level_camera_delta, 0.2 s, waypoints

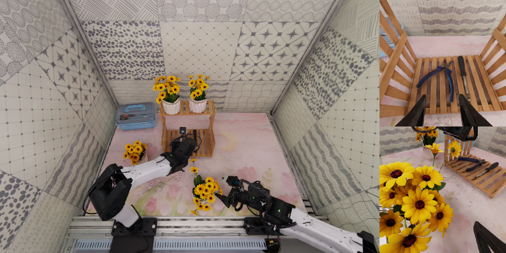R 152 760 249, -76 41 50, 55 0 83, 82. L -34 717 472, -1 50 86, 100 3 0, 47. Camera 884, 0 78 63, 100 0 0

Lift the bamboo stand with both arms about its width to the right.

R540470530502517500489 L460440500537497498501
